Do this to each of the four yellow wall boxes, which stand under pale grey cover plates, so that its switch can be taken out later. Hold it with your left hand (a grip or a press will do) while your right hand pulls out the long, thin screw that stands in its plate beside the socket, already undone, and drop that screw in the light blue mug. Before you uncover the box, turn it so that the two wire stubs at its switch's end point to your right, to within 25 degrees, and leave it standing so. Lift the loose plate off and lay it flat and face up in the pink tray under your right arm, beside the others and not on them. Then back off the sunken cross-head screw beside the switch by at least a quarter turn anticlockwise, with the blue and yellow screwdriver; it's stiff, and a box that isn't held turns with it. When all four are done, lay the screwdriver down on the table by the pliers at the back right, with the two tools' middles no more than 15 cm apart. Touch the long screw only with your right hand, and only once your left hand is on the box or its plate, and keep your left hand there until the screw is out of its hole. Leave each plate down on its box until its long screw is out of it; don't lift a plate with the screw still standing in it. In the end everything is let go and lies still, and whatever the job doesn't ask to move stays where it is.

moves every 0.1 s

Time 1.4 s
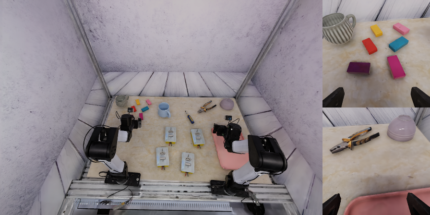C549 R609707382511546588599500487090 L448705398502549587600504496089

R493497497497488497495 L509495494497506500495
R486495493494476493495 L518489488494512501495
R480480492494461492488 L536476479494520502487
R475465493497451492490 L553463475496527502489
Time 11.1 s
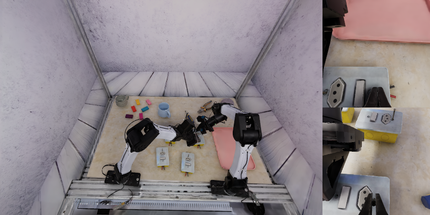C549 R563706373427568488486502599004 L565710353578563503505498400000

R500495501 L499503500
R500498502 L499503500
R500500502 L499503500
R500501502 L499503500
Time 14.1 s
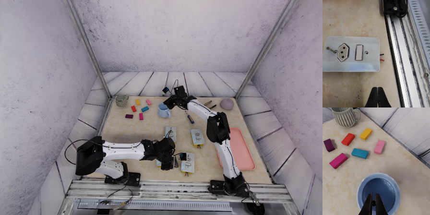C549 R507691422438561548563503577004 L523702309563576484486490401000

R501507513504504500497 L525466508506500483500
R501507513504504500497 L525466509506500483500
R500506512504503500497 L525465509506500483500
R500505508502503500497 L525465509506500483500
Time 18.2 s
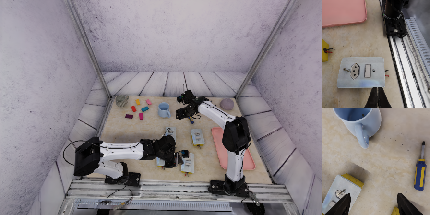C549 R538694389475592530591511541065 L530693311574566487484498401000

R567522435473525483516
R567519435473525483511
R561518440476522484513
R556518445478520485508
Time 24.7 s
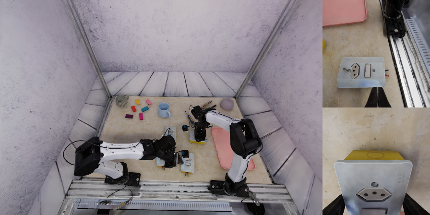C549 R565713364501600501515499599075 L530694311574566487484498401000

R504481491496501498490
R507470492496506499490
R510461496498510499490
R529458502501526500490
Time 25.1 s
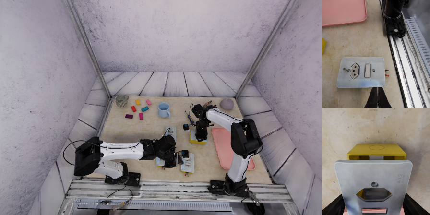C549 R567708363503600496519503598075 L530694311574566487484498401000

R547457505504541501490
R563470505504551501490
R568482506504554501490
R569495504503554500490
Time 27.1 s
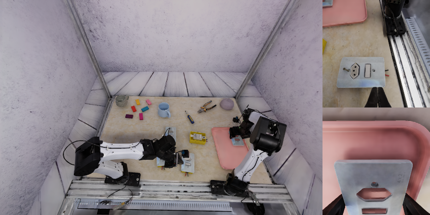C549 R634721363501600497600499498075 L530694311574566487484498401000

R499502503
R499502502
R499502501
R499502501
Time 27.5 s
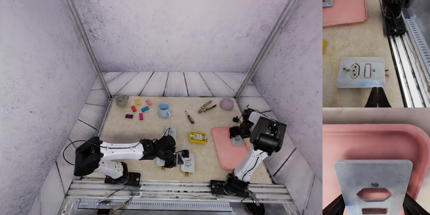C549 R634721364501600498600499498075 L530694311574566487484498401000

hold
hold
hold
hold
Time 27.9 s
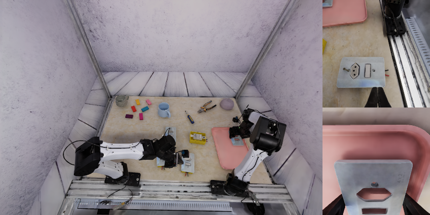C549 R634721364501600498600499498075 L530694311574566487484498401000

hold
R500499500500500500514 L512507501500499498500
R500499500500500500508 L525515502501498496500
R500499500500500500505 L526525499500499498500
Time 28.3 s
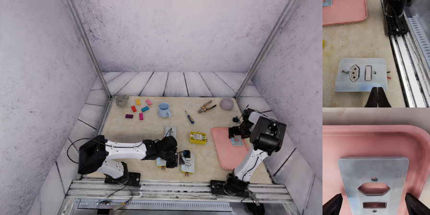C549 R634721364501600498600499498084 L533698311573567486484497401000

L521527496500500500500
R496488495498499501500 L514513498
R493476490496498503500 L511501501502499496500
R487454491499491506500 L508494502502498496500
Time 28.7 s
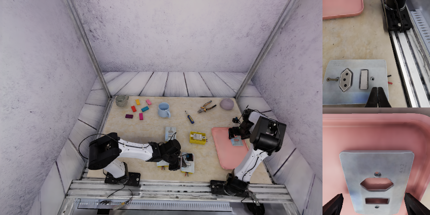C549 R633720362498600494600502499083 L536704310572568485483496402000

R484433495505483508500 L506495501502498497500
R472421494514471511489 L504497501
R461419490520462514489 L504497500
R443443478521457517487 L503498501
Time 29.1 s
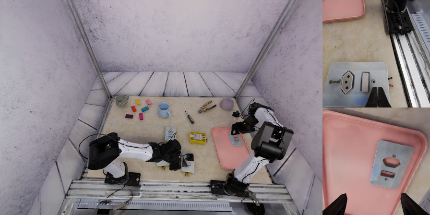C549 R626700361489599507597509524071 L537703311573567486484497401000

R431466472520456518492 L502498501
R421487463518457519489
R416494463517456519493
R417493466519457519489
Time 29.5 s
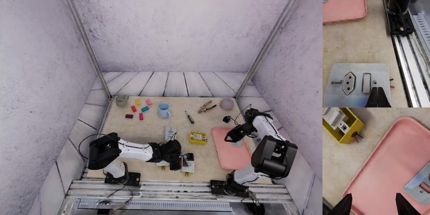C549 R604697349467594511576519563057 L537703311573567487485498401000

R419491468521459519492
R421491471522460519489
R421491472523461520492
R421494476523462520489
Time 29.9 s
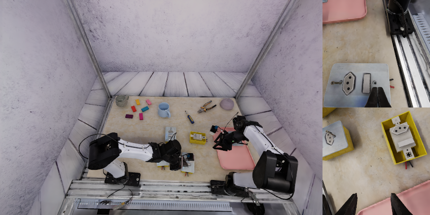C549 R580697339447584508540516590043 L537703311573567487485498401000

R420497478522462520492
R425502485520465519490
R432505492518469517494
R451505496512478513495
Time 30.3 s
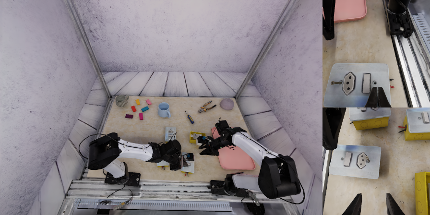C549 R558701332434575497502506600032 L537703311573567487485498401000

R465504496507484509500
R481500499505492507500
R488497499504495505500
R493496499502498504500
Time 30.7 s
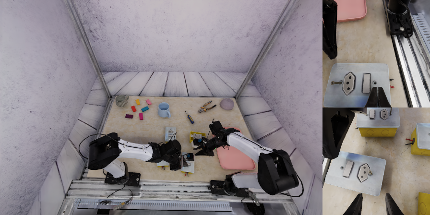C549 R552702331432573493493503600031 L537703311573567487485498401000

R495495499502498504500
R495496498501498504500
R495496498501498503500
R496497498
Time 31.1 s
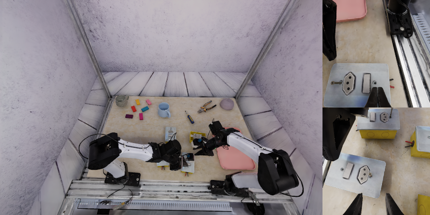C549 R551702331430571493492502600031 L537703311573567487485498401000

R498498498
R499498499
hold
hold
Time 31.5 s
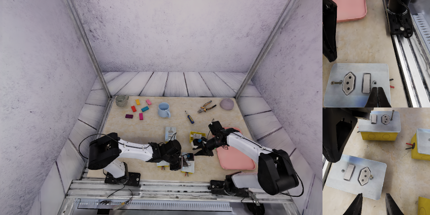C549 R551702331430571493491501600031 L537703311573567487485498401000

hold
R492503502501502500500 L509504499500500498500
R484508504502504501500 L518508498500499496500
R479513503502503501500 L517515498500500497500
R480514505502504500500 L512518499
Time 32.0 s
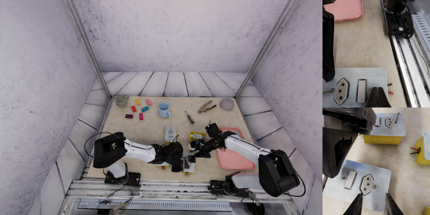C549 R546704329429569492489501599031 L540707309573567486483497401000

R484514505501503499500 L503517501500498499500
R488516502499502498500 L496517500500498500500
R494514503499503497500 L497512501
R498510505500503497500 L500507503
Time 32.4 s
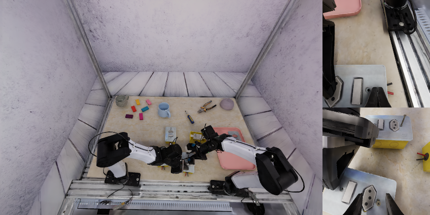C549 R542707327428569490488501599031 L539710308574566486483497401000

R501506507501504497500 L500507503
R502505508501503497500 L500507503
R502506506500503497500 L500507503
R502506506500503497500 L500507503
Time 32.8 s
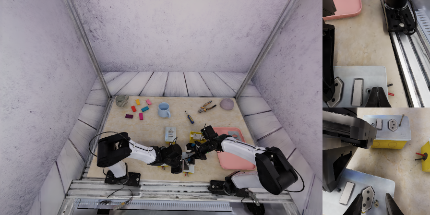C549 R542708328428569492489501599031 L540710309575565486483498401000

R502505505500503497500 L499507502
R502503504 L498506502
R501502502 L496506501
L496506501500499503500
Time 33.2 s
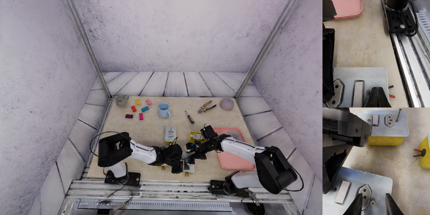C549 R542709329430571493492501600031 L540710309575565486484497401000

L496506501
L496506501
L496506501
L496506501
L496505501
L496506500
R500499499500499500469 L496505501
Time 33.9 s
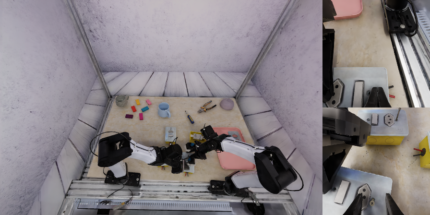C549 R542709329430571493492501600021 L540710309575565486484497401000

R500499499500499500469 L496505501
R500499499500499500489 L496505500
L496505500
L497505500
L497505500
R500498499 L497505500
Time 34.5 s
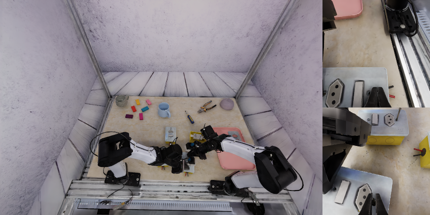C549 R542709329430571493492501600004 L540710309575565486484498401000

R500496498 L496505500
R500495498 L496505500
R500492499 L497505500
R500491500 L497505500
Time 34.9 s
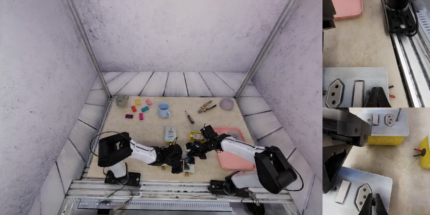C549 R542708329430571493491501600004 L540710309575565486484498401000

R500490500 L496505500
R500489500 L496505500
R499489501 L496505500
R499491501 L496505500
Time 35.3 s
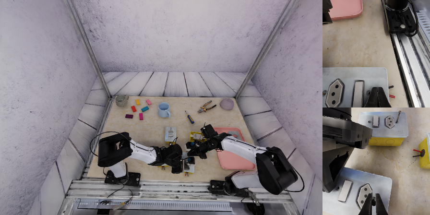C549 R542707329430571492491502600004 L540710309575565486484498401000

R499493501 L496505500
R499494500 L496505500
R499494501 L496505500
R499494501 L496505500
R499494501 L496505500
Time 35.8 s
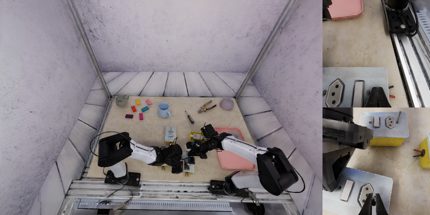C549 R543706329431572492491502600004 L540710309575565486484498401000

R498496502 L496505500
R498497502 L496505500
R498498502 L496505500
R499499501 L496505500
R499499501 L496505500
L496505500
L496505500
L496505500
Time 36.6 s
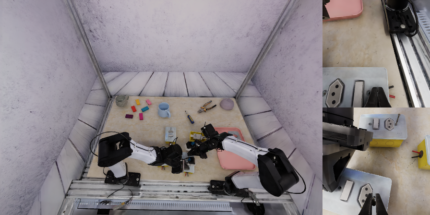C549 R542705329430571493491501600004 L540710309575565486484498401000

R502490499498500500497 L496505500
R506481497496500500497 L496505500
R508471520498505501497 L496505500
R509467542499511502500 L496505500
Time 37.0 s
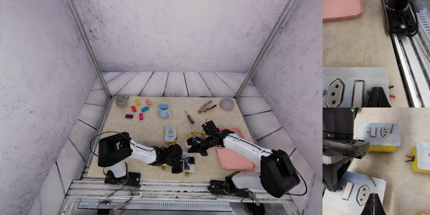C549 R542698333428570495493500600000 L540710309575565486484498401000

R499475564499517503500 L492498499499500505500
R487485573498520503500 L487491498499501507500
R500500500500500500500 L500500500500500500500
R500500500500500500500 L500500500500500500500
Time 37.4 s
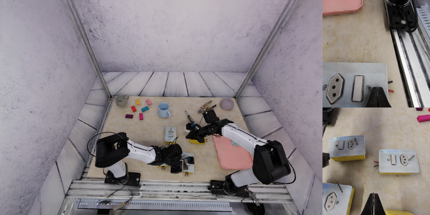C549 R541691348426567505505497600000 L539710309573567487485497401000

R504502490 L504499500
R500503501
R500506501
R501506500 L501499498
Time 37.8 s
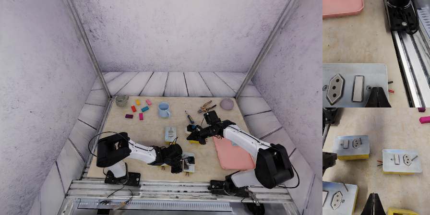C549 R541690347426567505504496600000 L539710309573567487485498401000

R501506500 L501499498
R501506500 L497497497499501502500
R501505500 L493496497498501504500
R501503500 L492480496498502504500
L491464496499503503500
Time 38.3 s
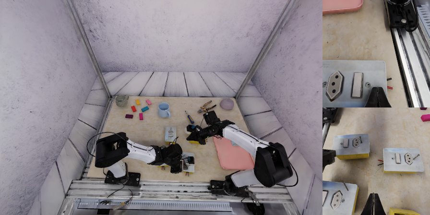C549 R541691347426567504504498600000 L537710309570570487486496401000

L478451500499503501500
L471439507500504496500
L456442519502504492500
L446454525503505491500
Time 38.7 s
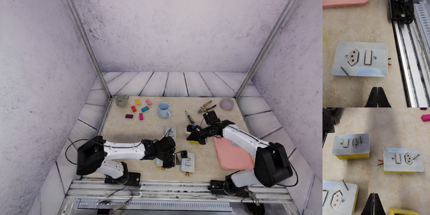C549 R541692347426567504504498600000 L524699315568573490490496401000

R503507492495504490514 L443469534503504493500
R506513485491508480506 L443482538502505495500
R504517474491511467507 L453487548501505495500
R504517468492513458500 L461486555502505493500
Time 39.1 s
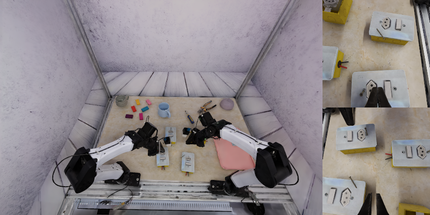C549 R539695341440580499505504600007 L502699333565576495502493400000

R505516468495513452510 L472481560505504491500
R509515474498514449506 L479476563508503490500
R509520481500513451508 L488475551509503490500
R508525483501511454505 L495475542509502490500
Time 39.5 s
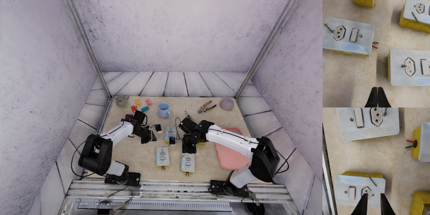C549 R534698330479598497508505600018 L492701351564577498509490401000

R506520489501507467505 L503475525509503490500
R502513495502504478500 L508474515509504490500
R505505501503504488500 L510474511509504490500
R507501503503503493500 L511474510508504490500
